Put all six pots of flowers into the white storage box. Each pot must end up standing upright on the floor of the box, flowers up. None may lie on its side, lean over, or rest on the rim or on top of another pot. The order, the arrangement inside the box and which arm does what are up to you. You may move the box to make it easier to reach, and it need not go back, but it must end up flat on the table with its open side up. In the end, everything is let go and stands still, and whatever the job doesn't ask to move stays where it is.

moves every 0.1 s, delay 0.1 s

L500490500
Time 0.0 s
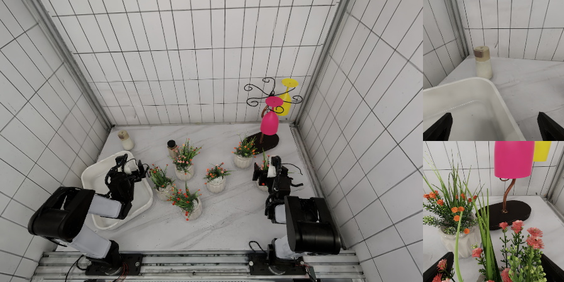C548 R554686381495519598600503505093 L399687387473519595596506526093

L500481500
L504470499498500499480
L508465500496500498480
L523472495488500495469
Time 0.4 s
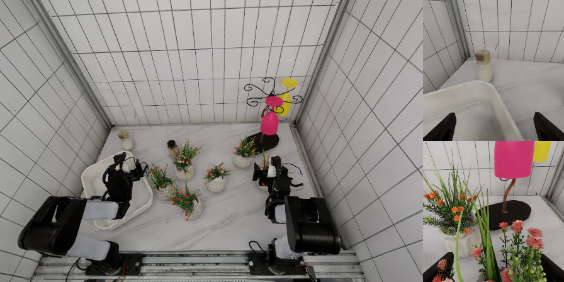C548 R554686381495519598600503505093 L400678386474518595597506525074

L535484489479500492479
L545500481467500490469
L546512475458499488479
L543522469453498488489
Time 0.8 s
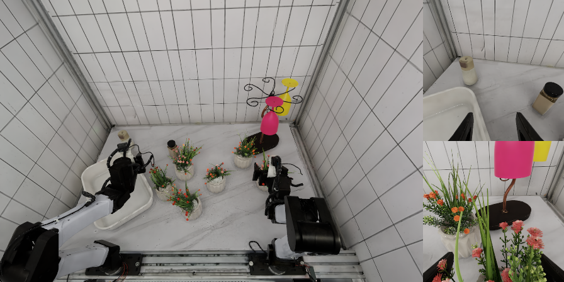C548 R554686381495519598600503505093 L417668386484537592598499518034

L539528464450498489500
L538533460448499490500
L540531458449500489500
L543529456451501489500
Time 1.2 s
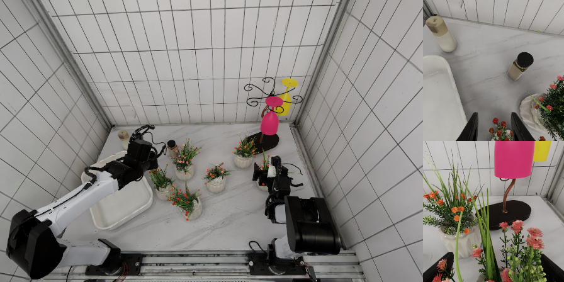C548 R554686381495519598600503505093 L432671380492574567598495517034

L545527456453502489500
L541530459459502490500
L536532462465502491500
L523531469474501494500
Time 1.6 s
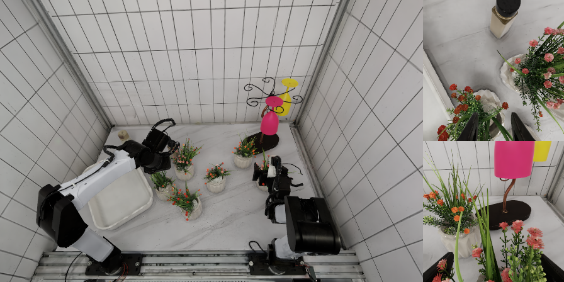C548 R554686381495519598600503505093 L446680372503594533598492516034

L516527478481501495500
L509514487489500497500
L505507492493500498500
L501503494496499499500
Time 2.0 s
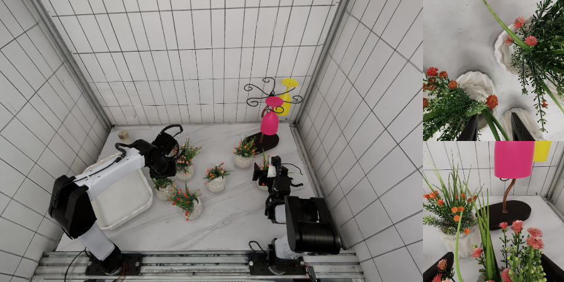C548 R554686381495519598600503505093 L450686367507598520598490515034

L500502495496499500500
L499502495497499501500
L499502496497499501500
L499501497
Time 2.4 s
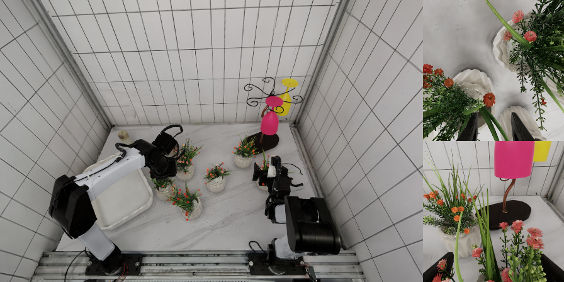C548 R554686381495519598600503505093 L450687367508598519598489516034

L499501498
hold
L501497501
L501497502
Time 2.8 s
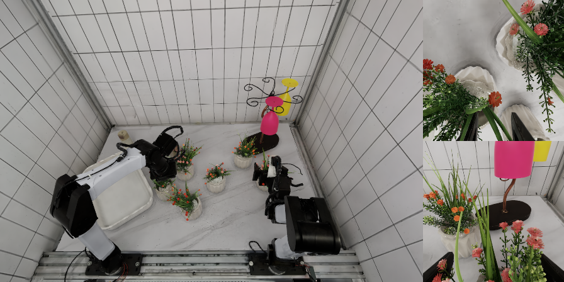C548 R554686381495519598600503505093 L450687366507598516598491517034

L501498502
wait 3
L503509497
L507517493
L507529493
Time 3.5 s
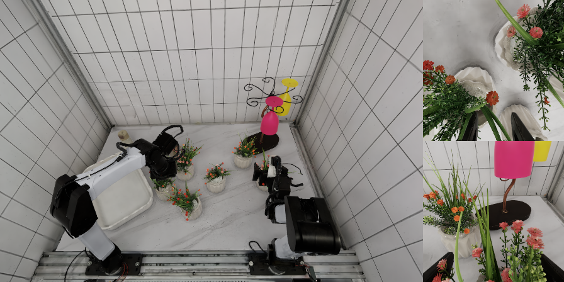C548 R554686381495519598600503505093 L451688366507598517598490517034

L504538494
L501536499
L501531502
L502519504
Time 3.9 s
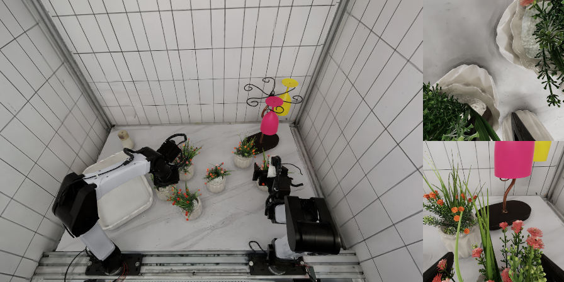C548 R554686381495519598600503505093 L451698363506599515598491516034

L501510503
L500506502
L499506500
L498506498
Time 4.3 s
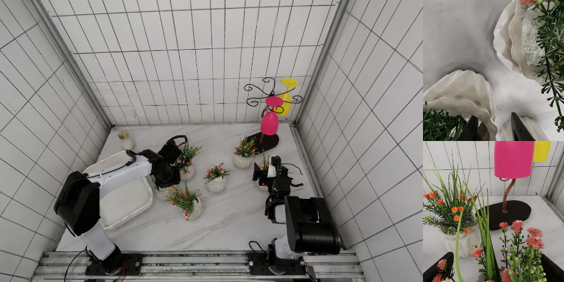C548 R554686381495519598600503505093 L452699365508598517598489516034

L497506497
L497504497500500501466
L498502499500500501466
L499499501501500501486
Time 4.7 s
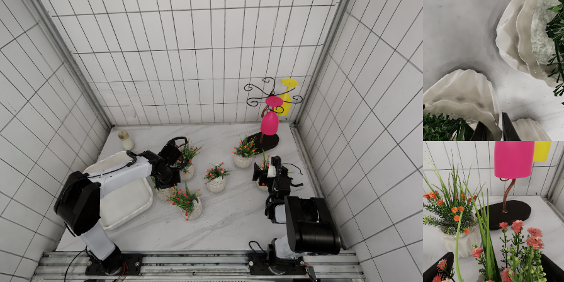C548 R554686381495519598600503505093 L452701364507598516598490517011

L499498501501500501489
L499494500501500501489
L499490500501500501489
L499481501
